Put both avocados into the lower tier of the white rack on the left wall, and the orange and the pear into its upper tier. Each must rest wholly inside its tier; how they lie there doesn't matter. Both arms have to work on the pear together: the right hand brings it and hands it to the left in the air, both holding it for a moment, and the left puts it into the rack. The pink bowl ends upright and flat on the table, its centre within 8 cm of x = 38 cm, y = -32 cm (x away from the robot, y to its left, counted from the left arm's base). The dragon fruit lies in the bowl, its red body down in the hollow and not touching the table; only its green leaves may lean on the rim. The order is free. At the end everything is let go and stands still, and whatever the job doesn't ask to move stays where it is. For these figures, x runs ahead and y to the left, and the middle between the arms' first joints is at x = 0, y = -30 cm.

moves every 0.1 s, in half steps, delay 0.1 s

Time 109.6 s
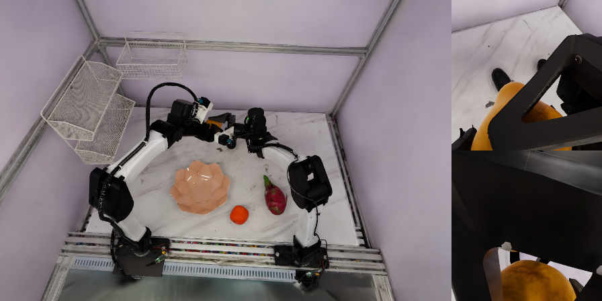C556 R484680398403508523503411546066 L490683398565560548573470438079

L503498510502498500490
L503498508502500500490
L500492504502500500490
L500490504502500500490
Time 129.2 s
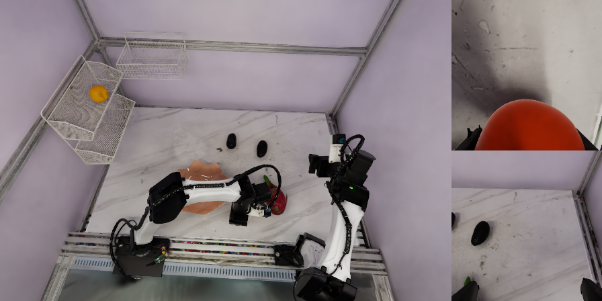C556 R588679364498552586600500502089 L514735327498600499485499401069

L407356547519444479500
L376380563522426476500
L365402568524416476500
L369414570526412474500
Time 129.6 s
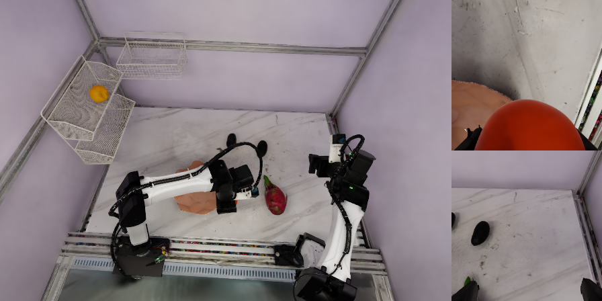C556 R588679364498552586600500502089 L500713334509599509512508401069

L375414573528412474500
L377412575532410472500
L377412575532410472500
L371414572532410472500
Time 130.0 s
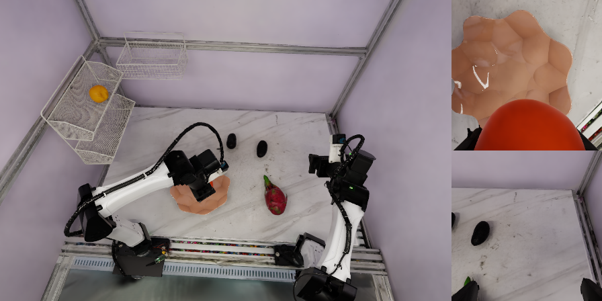C556 R588679364498552586600500502089 L478699344514595527555515418069

L371414572532412474500
L369416572534412473500
L369414572534414473500
L371410572538416473500
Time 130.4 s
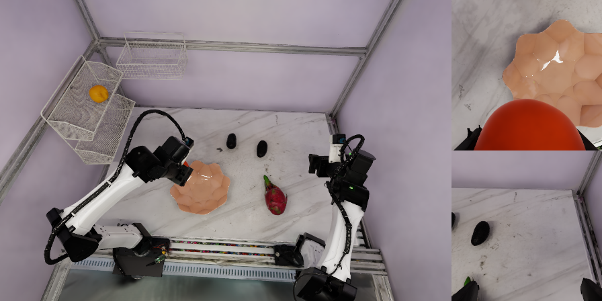C556 R588679364498552586600500502089 L457687355509588547588515455069

L371402573542416473500
L375392575548418472500
L375384579552418470500
L376380581558420472500
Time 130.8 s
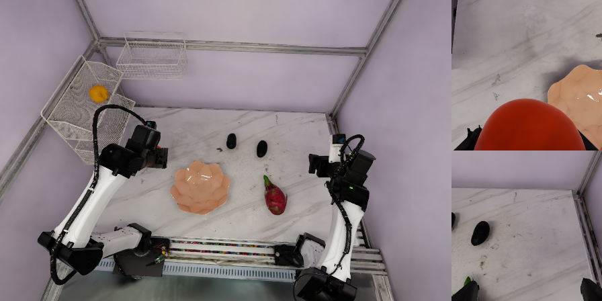C556 R588679364498552586600500502089 L435677365493580560600508500069

L374378581560422474500
L376380581562424475500
L376380583563424477500
L387386578559434482500
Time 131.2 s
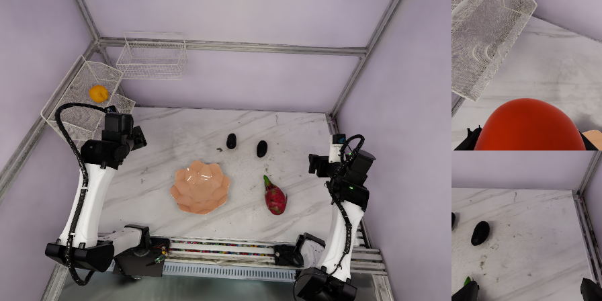C556 R588679364498552586600500502089 L414665375474567569591493542069

L395392572557440486500
L403406567549454490500
L407414567546462493500
L409426571538474497500
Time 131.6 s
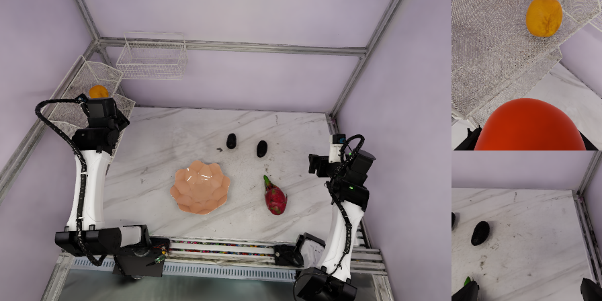C556 R588679364498552586600500502089 L397656385457558570573477564069

L415436574532484500500
L421444578526494500500
L428448579522500502500
L443458570518504501500
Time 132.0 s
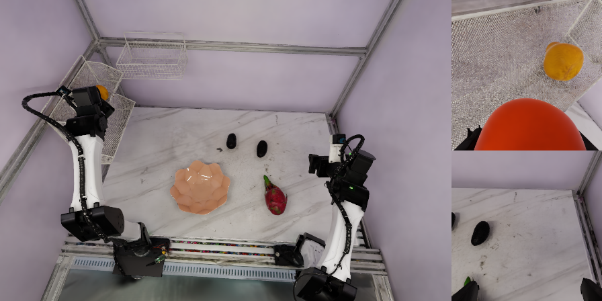C556 R588679364498552586600500502089 L382654394450555567564471571069

L456470561516506501500
L473486548512506497500
L481496541512504495500
L483504535508502493500
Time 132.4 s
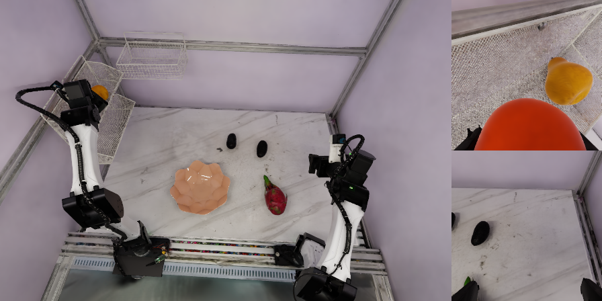C556 R588679364498552586600500502089 L376657401453557567563469571069

L483510535507502491500
L484512533507500489500
L486512531507500489500
L490498525510500493500
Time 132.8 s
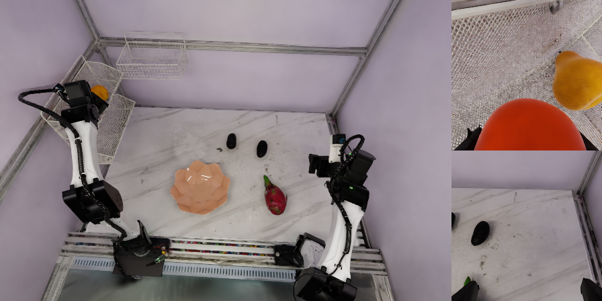C556 R588679364498552586600500502089 L374663404456562566562468572069

L491486521510500497500
L493480517510500499500
L493480517510500501500
L491480515510500501500
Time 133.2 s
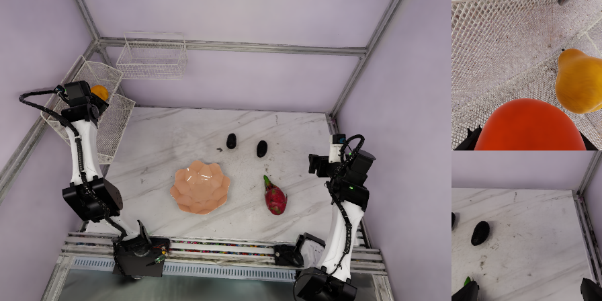C556 R588679364498552586600500502089 L374665405458563565561466572069

L491480515510500501500
L493480515510500501500
L495480512508500503500
L497482508506500504500
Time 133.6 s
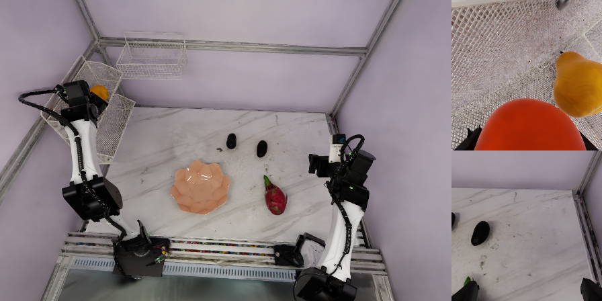C556 R588679364498552586600500502089 L374664406458562566561464571069

L496484504506498502500
L498490502
L500496500
hold
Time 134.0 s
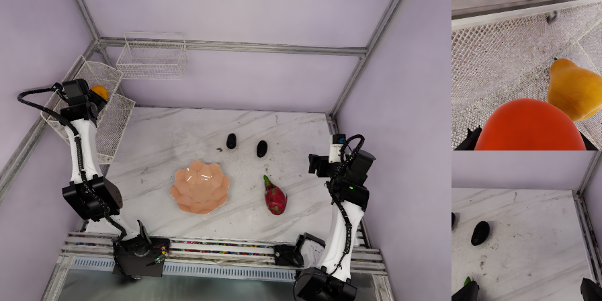C556 R588679364498552586600500502089 L373662407458560568561463570069

hold
hold
L500500498498500502519
L500500496498500502519
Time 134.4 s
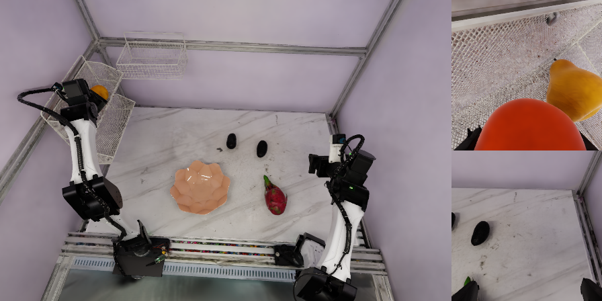C556 R588679364498552586600500502089 L373662407458560568560462570072

L500500496498500502512
L502498496
L505476490503502508500
L509452483507502516500
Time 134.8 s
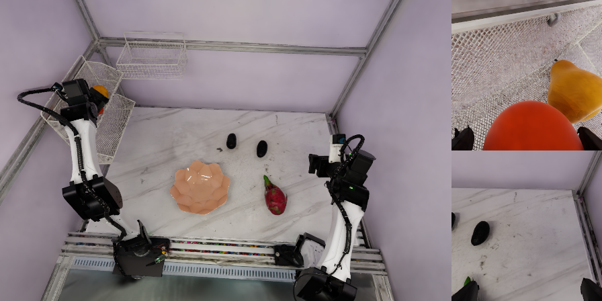C556 R588679364498552586600500502089 L373662407457560568560463571087

L516426471512502521500
L525404462516502527500
L550414444514502523500
L567436429509502517500
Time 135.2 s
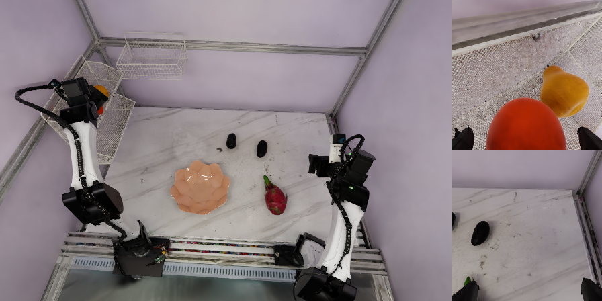C556 R588679364498552586600500502089 L375654404453553571563464569087

L590476419503502510500
L604510414494502506500
L616550437486508503500
L617574459482512501500
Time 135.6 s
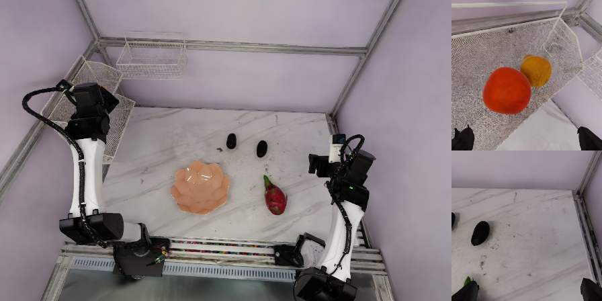C556 R588679364498552586600500502089 L392646393454544577570465563087

L616600490476516502500
L619612507474520502500
L619616515474522504500
L622614521478524506500
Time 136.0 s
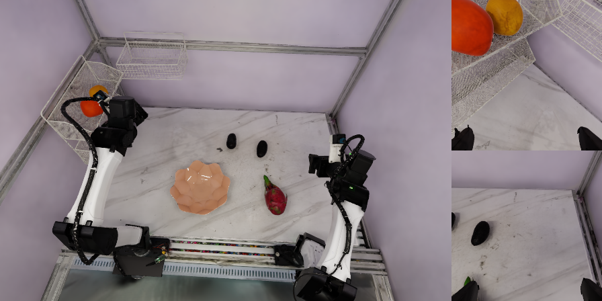C556 R588679364498552586600500502089 L414658392464551578578471555087

L624612527480526505500
L627608531482526505500
L627604531482528507500
L629604531484528507500
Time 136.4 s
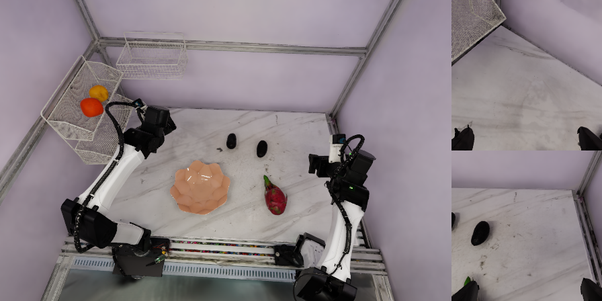C556 R588679364498552586600500502089 L437676396477560577588479543087

L629606531482528507500
L630606529482530507500
L632606529483530509500
L637600530484534507500
